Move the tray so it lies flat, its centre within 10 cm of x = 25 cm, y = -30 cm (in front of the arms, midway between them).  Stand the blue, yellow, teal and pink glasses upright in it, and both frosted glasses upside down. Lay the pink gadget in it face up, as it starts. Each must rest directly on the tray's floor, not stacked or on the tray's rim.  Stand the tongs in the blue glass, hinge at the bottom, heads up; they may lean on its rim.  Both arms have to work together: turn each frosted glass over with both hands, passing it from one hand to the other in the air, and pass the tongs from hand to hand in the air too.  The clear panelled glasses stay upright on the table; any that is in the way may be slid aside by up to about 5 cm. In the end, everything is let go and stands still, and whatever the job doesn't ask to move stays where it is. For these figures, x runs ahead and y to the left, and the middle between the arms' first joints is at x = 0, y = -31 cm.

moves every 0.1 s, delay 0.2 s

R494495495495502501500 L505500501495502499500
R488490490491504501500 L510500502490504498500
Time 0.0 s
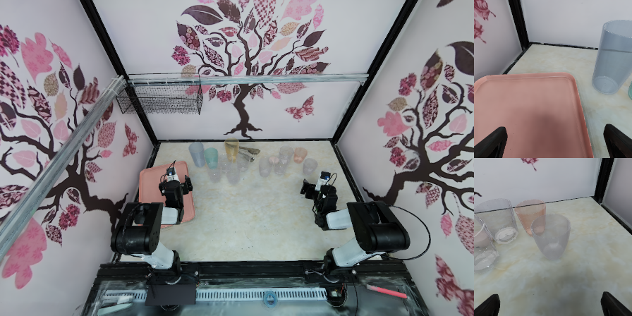C550 R590699381512533594599507485091 L420696383471532590596504529091

R465489486489502502495 L516482505485507497500
R448493486488501502495 L522460509484510496500
R434507482484498503491 L525457519482512495500
R431513478483498502494 L524472525477513494500
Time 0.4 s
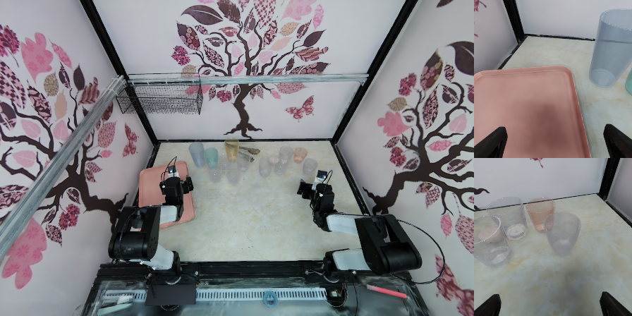C550 R578695378507538592599508489087 L423690385476540589597504524091

R430509478484498502492 L521493541472513495500
R428506480485498502495 L519503554471514495500
R427507480485498502492 L513509548474513495495
R427508479486497502495 L508509534478513495495
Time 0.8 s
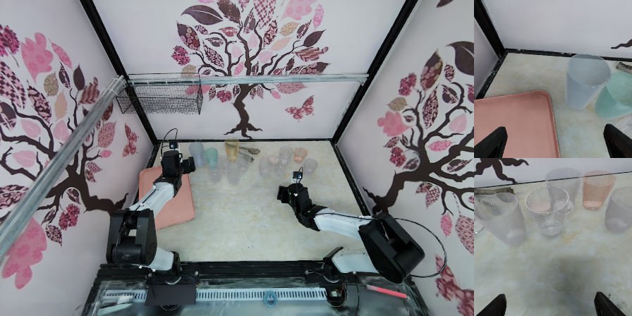C550 R549697371494553585600509501077 L430676403490553584599501512091

R426507478486497502493 L499514527481511496490
R425506478486496502495 L496517533484510497490
R424505478485495503492 L496521533488508498490
R423505477485494502495 L496523528490507498490
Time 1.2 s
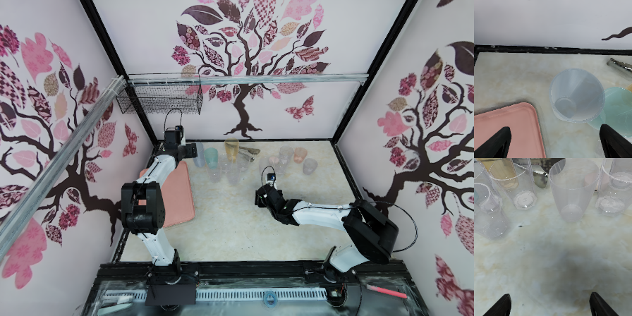C550 R521699364483564575599513511068 L431677418501566575600497502078

R423507475484493502493 L497513517493505499490
R422508474483492501495 L496501514497504500490
R424508473483492500492 L498495507500502501490
R425508472483492500495 L499495503500501501490
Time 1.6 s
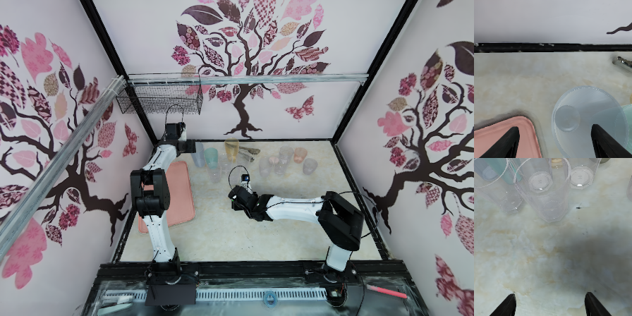C550 R492699359473572564596519518059 L430684427505572569600495498064

R427509472483492499493 L499498500500501501490
R429510472484492499495 L498498500500501501490
R439516477486493499494 L498498500500501501490
R448521480489494499500 L499498500500501501490
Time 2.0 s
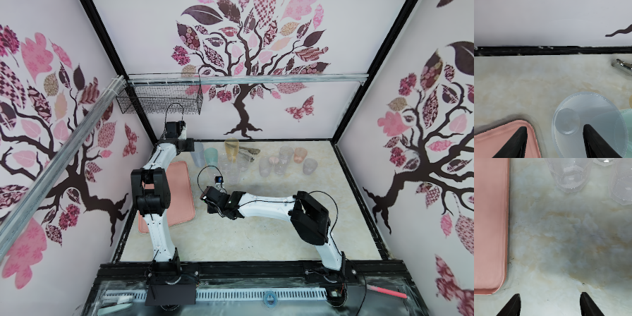C550 R464700352464579550593527525051 L430683428506571570600495497049

R467519489493497499500 L498498500500501501491
R478513497497499500500 L499498500500501501495
R491505499 L498498500
R495498500 L498498500
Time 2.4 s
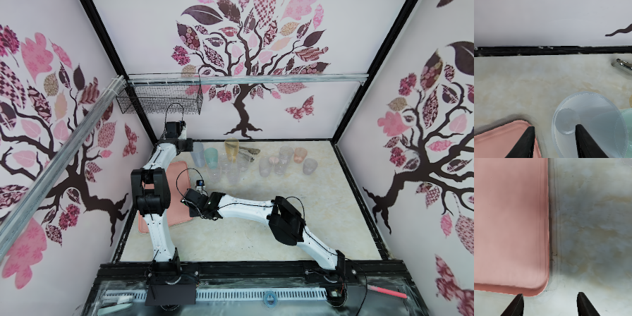C550 R450706349461582542591530528048 L430683428506571570600495497036

R497497499 L498498500
R498498499 L499498501
R499499499
hold
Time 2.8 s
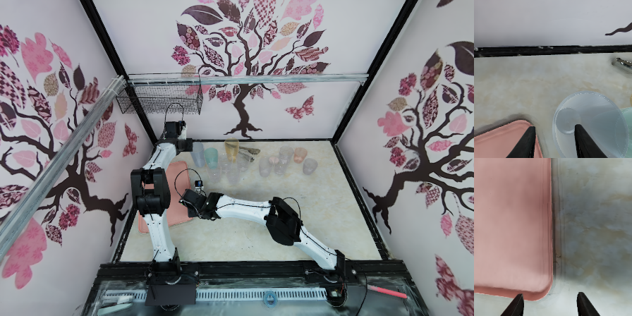C550 R448705350460581543591531528048 L430682428506571570600496496036

hold
hold
R500502498
R500501499
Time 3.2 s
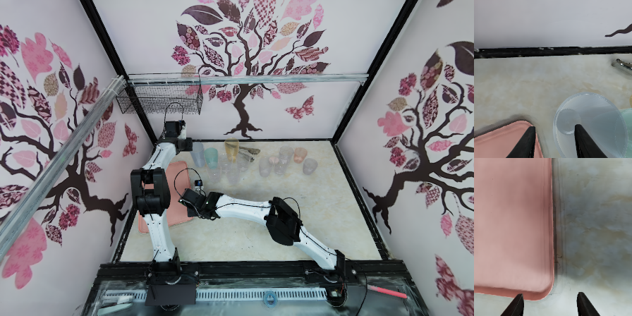C550 R448705350460581543591530527048 L430682428506571570600496496036

hold
hold
hold
hold
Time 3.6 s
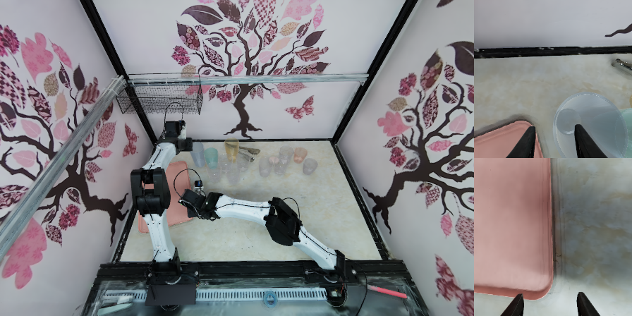C550 R448705349461582542591530527048 L430682428506571570600496496036

R497501502500500501500
R494504503501499502500
R491512507501499503500
R488518510501499504500
R487524514501500503500
R488526516
R489520516502499503500
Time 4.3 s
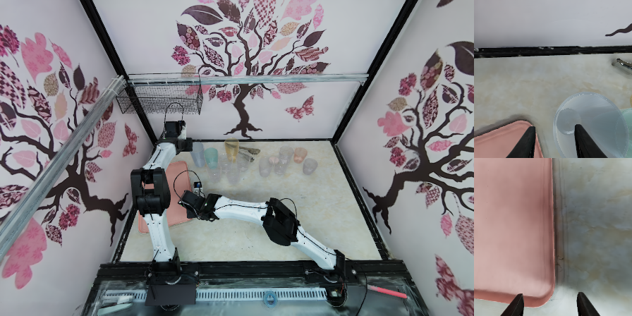C550 R446712350460582542591530527048 L430682428506571570600496496036

R491515518502500503500
R493507515502500502500
R493503511
R497503506501499501500
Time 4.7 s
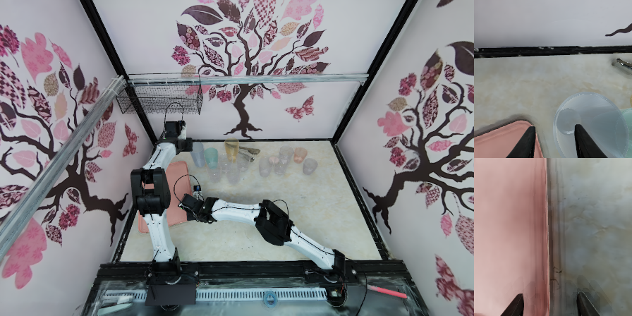C550 R444719352460582542591531527048 L430682428506571570600496496036

R500505504
R500506504500499500495
R500508504501499500495
R501509504500499500495
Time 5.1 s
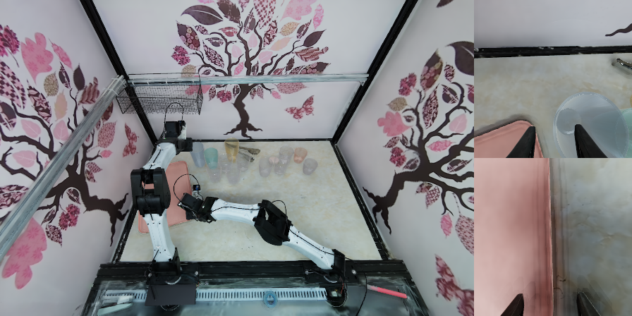C550 R443719353460581542591531527046 L430682428506571570600496496036

R501511504500499499495
R502510503500499499495
R502509502500499498495
R503509502500499498495
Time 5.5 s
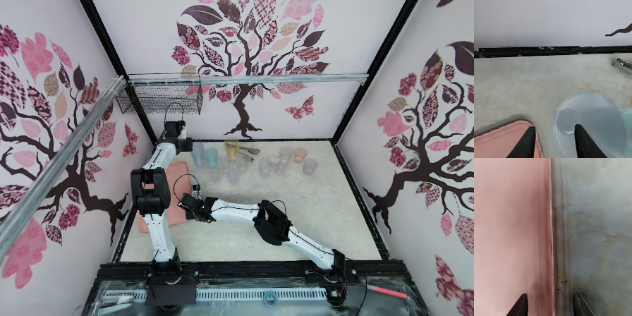C550 R443720353460581542591531527038 L430682428506571570600496496036

R503508503500499498495
R504506503500499498495
R503504502500499499495
R503504502500499499495
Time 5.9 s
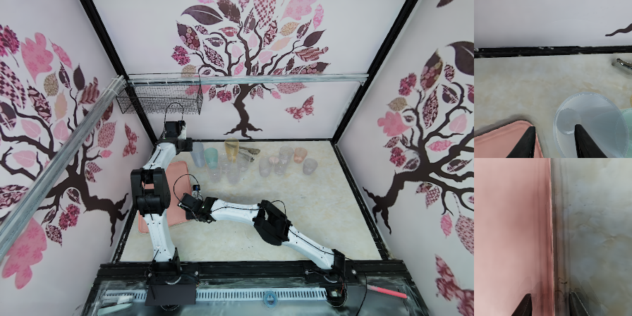C550 R443720353460581542591531527032 L430682428506571570600496496036

R503503502500499499495
R503504503500499499495
R503504503500499499495
R503503503500499499495
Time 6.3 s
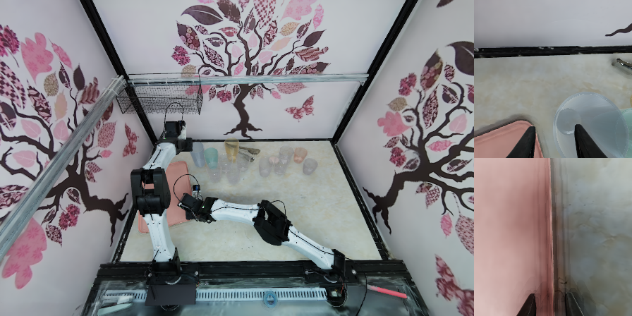C550 R443720353460581542591531527025 L430682428506571570600496496036

R503504503500499499495
R503504502500499499495
R503503502500499499495
R503503502500500499495
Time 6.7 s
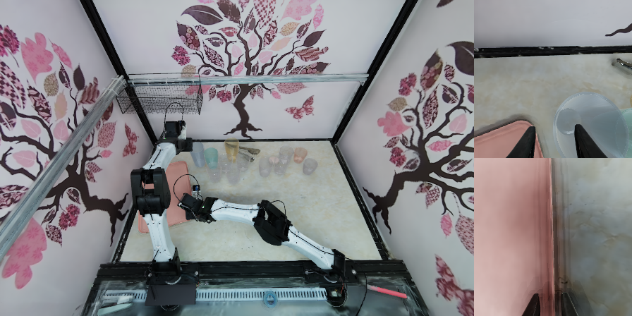C550 R442720353459581542591531528018 L430682428506571570600496496036

R502501502500500499495
R502501501500500500495
R501501501500500500495
R500500500500500500495
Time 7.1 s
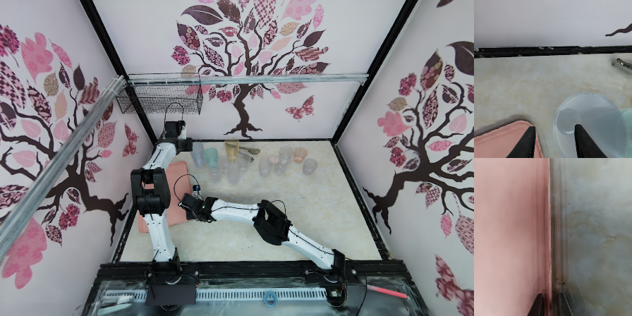C550 R443721353460581542591531528011 L430682428506571570600496496036

R501500499499500499495
R502500499
R502500499
R502500499
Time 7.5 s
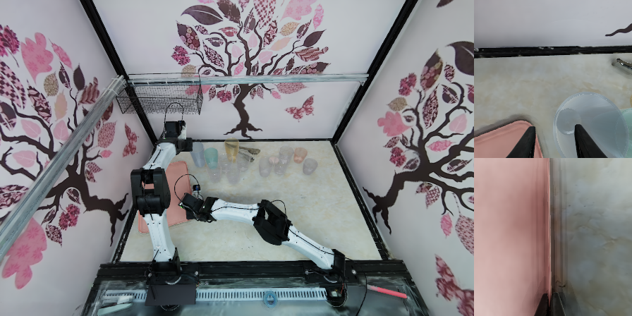C550 R443721354459581542591531528004 L430682428506571570600496496036

R502500498
R501500499500500499508
R501500499500500499490 L500500503501499500500
R500500498 L500501506502499500500
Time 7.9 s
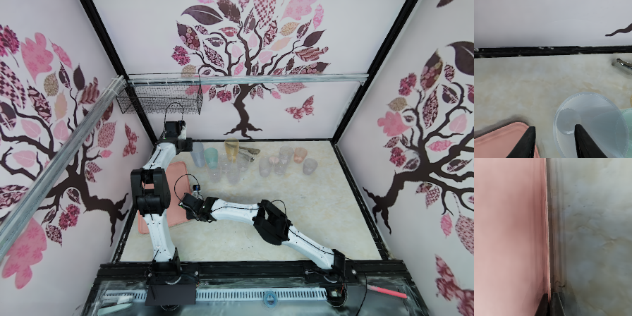C550 R443721354459581542591531528003 L430682428506571570600496496036

R504496499500497499498 L501515508
R507491499500494500498 L502527510
R515475500500489501498 L503534507500500500500
R522458501501484503498 L503538503
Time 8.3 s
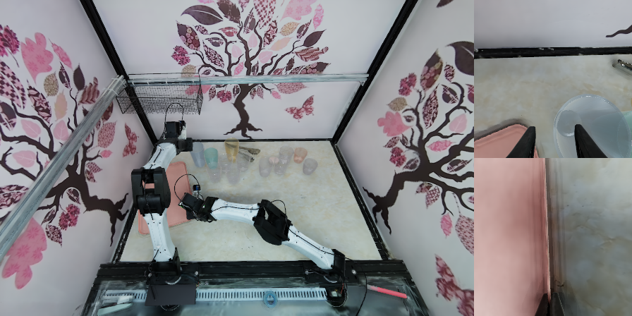C550 R443721354459581542591530529003 L430684430506570571600495497036

R533456502502479504498 L503527502
R537457503503475506498 L503517501499500500500
R540466504503472508498 L502511500498500501495
R538472505504471509498 L501508499498500500495
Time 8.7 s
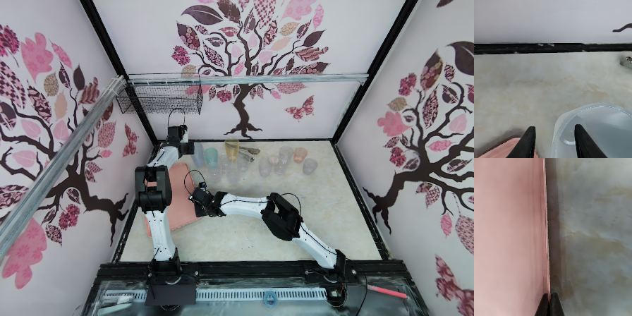C550 R458717354459585533587527541003 L430691431506570571600495497036

R537477505504470510498 L500506499498500501474
R536480504504470509498 L500504498498500501476
R535480501503469509498 L500504498498500501480
R535480499502469508498 L500507497498500501487
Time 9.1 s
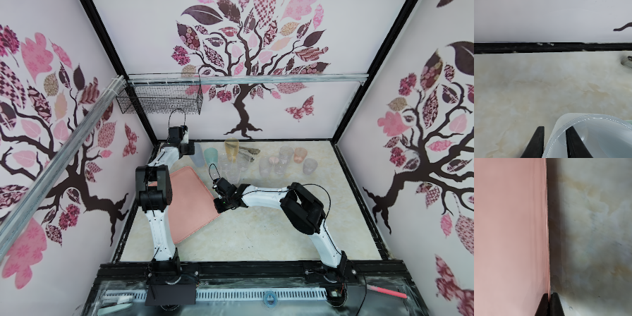C550 R478716358454586521577528558003 L431692431506570571600494497014

R536478496501469508498 L500506497498500501487
R537477494500469507498 L500506497498500501487
R537475494500468508498 L500507496497500501490
R536474495500468509498 L500509495496500501490
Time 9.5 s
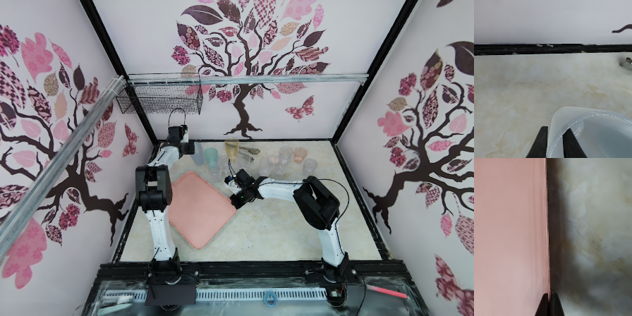C550 R494716361451587508562529573003 L430692431506570571600494497014

R536476500501469511498 L500499494496500501490
R535477504501469512498 L500491493495500501490
R536477506501471512498 L499480495496500501490
R536477508500472512498 L498470499500500500490
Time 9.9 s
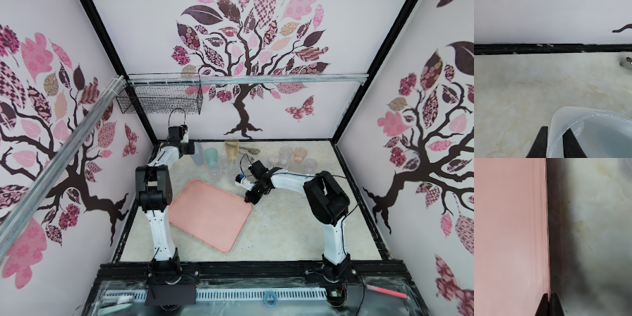C550 R511715364451587493543531585003 L430692430506572569600495497014

R536482507499473512498 L499471504503500500490
R538486504497474512498 L498477506505500500490
R537490503497475512498 L498482505505500500490
R534491504497476512498 L498483506505500500490
